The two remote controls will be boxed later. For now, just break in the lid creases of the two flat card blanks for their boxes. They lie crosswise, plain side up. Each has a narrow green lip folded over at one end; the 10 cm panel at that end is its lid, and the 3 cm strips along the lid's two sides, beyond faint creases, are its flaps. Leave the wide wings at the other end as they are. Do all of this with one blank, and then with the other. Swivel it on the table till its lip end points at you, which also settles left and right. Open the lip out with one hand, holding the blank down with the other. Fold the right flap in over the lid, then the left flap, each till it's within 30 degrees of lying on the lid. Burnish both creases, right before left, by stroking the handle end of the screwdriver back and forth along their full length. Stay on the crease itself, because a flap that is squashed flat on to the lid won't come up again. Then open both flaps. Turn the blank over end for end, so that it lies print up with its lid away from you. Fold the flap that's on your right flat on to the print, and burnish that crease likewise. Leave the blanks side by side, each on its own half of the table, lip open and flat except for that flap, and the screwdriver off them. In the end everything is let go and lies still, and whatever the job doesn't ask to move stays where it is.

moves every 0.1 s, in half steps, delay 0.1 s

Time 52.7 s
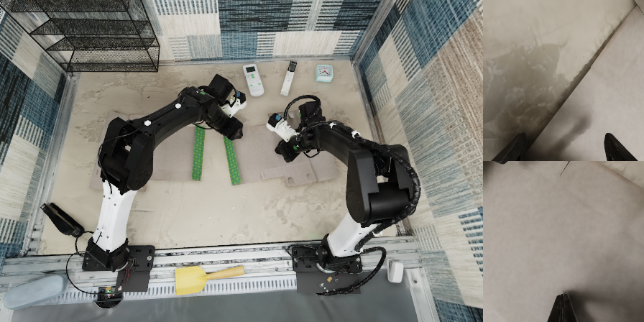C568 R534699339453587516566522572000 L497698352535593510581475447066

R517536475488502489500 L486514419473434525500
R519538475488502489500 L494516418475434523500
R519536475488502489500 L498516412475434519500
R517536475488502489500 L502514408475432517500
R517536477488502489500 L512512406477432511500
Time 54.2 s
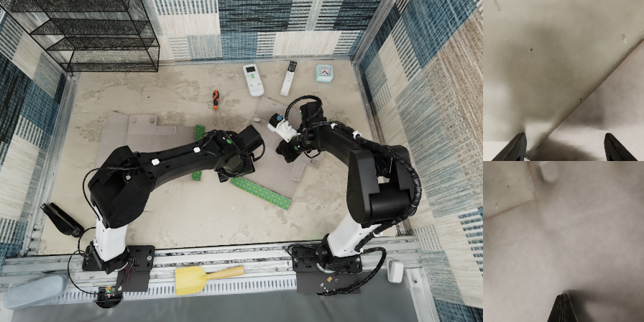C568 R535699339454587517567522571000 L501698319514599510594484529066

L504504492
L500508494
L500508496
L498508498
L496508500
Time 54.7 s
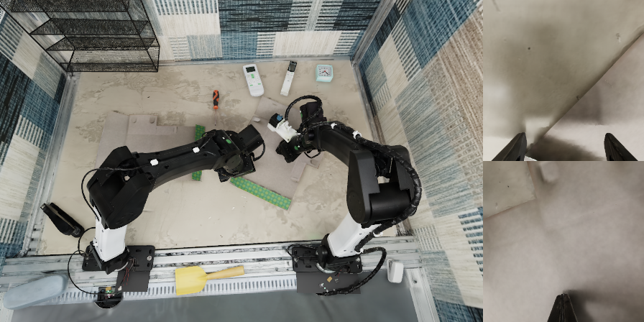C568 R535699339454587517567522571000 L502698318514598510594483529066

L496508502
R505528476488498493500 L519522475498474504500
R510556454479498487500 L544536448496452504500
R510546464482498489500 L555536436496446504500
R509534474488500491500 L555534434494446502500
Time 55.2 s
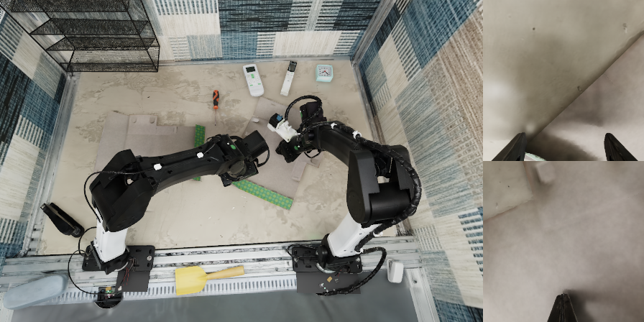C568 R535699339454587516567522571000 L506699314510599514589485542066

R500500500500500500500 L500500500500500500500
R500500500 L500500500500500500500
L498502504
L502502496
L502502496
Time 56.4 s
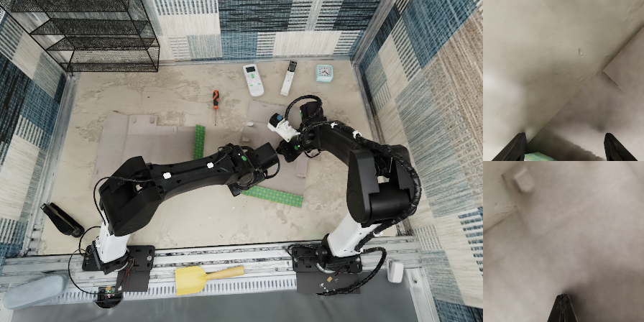C568 R535699339454587516567522571000 L509699311509599515585485551066

R509534472488500493500 L546506462494478494500
R509534472488500491500 L554494462494486490500
R505524482492500494500 L521496477492494492500
R502512492496500496500 L488502491492496498500
R496498490496498500500 L478484499492496500500
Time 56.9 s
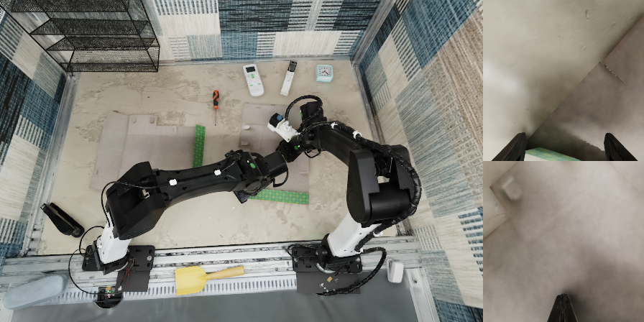C568 R535699339453587517567522571000 L513698306509599515580485557066

R491486488496498502500 L476460499492498500500
R497442472488498499500 L492434504496502494500
R504398458480498495500 L506422504498508492500
R503370476492496496500 L519438519503528482491
R504352508514492501500 L523462533503548474491
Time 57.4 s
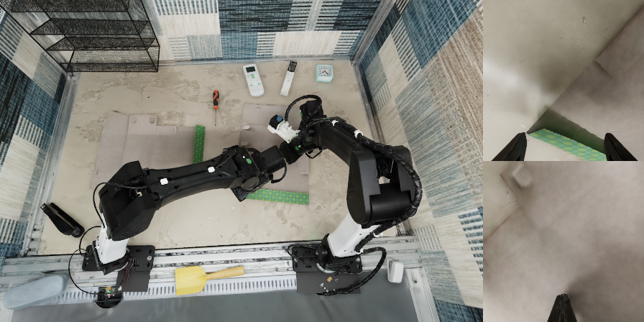C568 R536693334455589506567528569000 L513690307513598514581481556062

R517388483522476499514 L509476564506570464480
R534430445518460495508 L504480594508586454485
R558464409514448491513 L498478624508586448473
R575484391515442489506 L502472640511582444481
R553494384517432485518 L538482624506564452476
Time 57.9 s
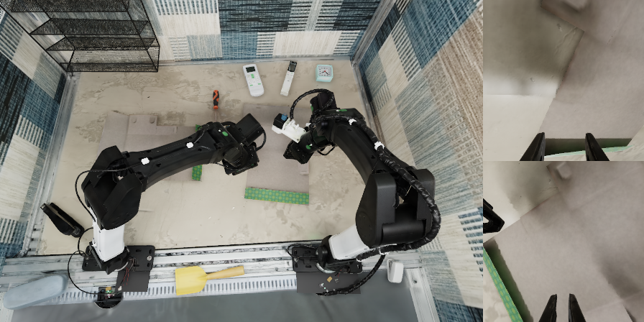C568 R543683324458591502552523582015 L508687326537593505589462524025

R525498385519426483513 L577504604502548462486
R482500407521426485517 L622524546499538474489
R455502426521432487511 L642534496497530484500
R444502447516444493512 L627534484501522488493
R448502462514456495506 L609534491505518486500
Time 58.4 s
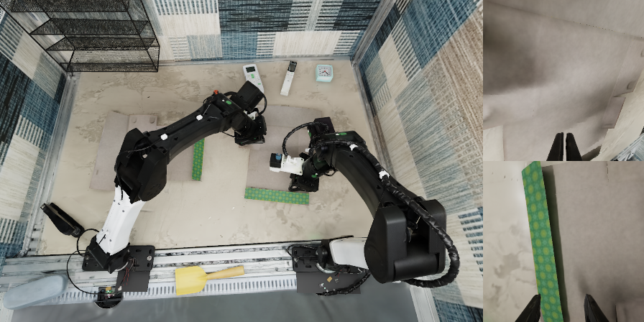C568 R539688301469594487511517598042 L531689340554584500584446502000

R461496480512472499505 L552540502500508492500
R470490491512480503500 L511544513
R484482507514492505500 L495528518
R489478518514498505500 L497514518
R493478520514500505500 L501508514
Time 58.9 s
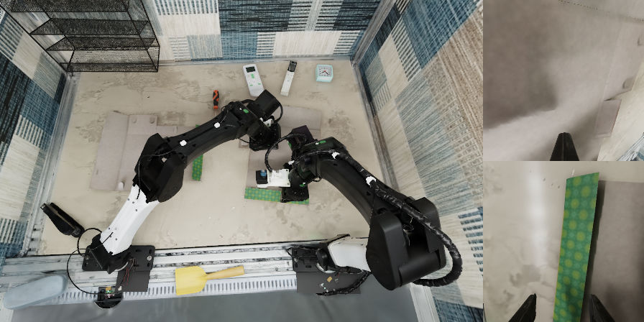C568 R535689298472595484501517599045 L534693340554584499584446501000

R493478520514500507500 L506508510
R493478520514500507500 L506508508
R491478520514500507500 L506508508
R493478518514500507500 L506508508
R493478518514500507500 L506508508
R493480516512500505500 L506508508
R493484514510500504500 L504510506
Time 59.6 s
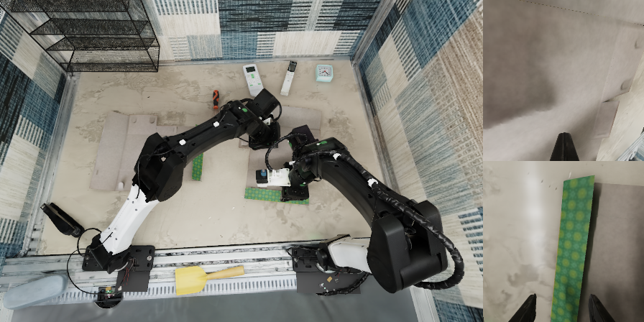C568 R535687299471595488501513599045 L535693341556583499583444501000

R496490510506500502500 L502510502
R496494508 L502504500
R498496506
R498498504
hold
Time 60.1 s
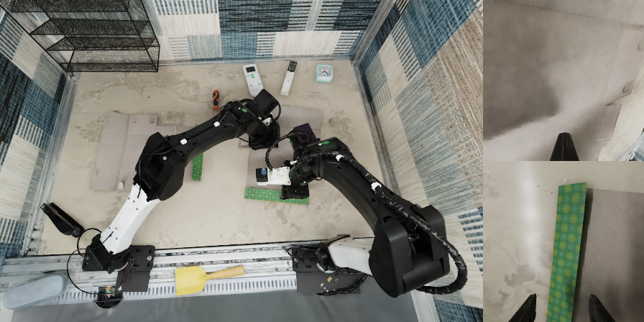C568 R535686300470595490501511599045 L535694341556583498583444501000

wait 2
R483526513504516502500 L496506502500502502500
R469552529506530504500 L492516506502504504500
R475568513502524502500 L497520514506514502500
R492572492496512500500 L501526520510522502500
R503558484494504498500 L504526510508516500500
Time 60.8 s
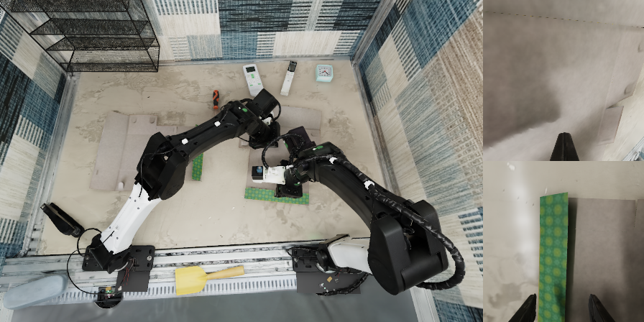C568 R531693303468595495508508599045 L536696344557582499582443494000

R503546482 L500524494502506500500
R503540486494502498500 L497526486
R505542484494504498500 L499524488
R507544482492504496500 L494526490498500504500
R509544480490504496500 L489534485496498508500
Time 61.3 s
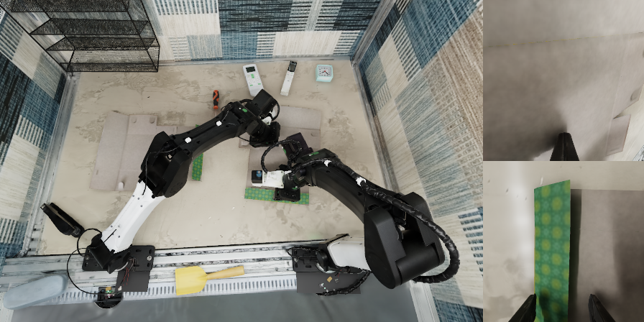C568 R531698302468595495508508599045 L536699345560580498580440490000

R507530484492504498500 L489528487496498510500
R507520488494504498500 L489524487498498510500
R507520488492504498500 L489524487498498510500
R507520486492504498500 L489524487498498510500
R507520486492504498500 L489524487498498510500
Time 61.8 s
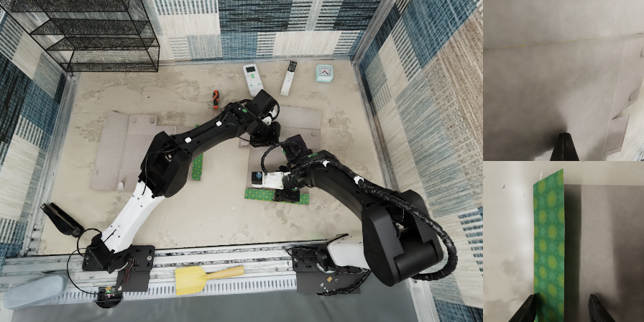C568 R531699302468595495508508599045 L537699345560580498580440490000

R507520488492504498500 L489524487498498510500
R507520486492504498500 L489524487498498510500
R507520486492504498500 L489524487496498510500
R507520486494504498500 L489524487496498510500
R507520486494502498500 L489524487496498510500
R507520486494502498500 L489524487496498510500
R507520486494502498500 L491522488496498510500
R507520486494502498500 L489522487496498510500
R507520486494502498500 L489522487496498510500
R507520486494502498500 L489524487496498510500
R503502488494502498500 L465558472487496525500
R501484488 L438592457478494541500
R503494480494502498500 L432606453476494545500
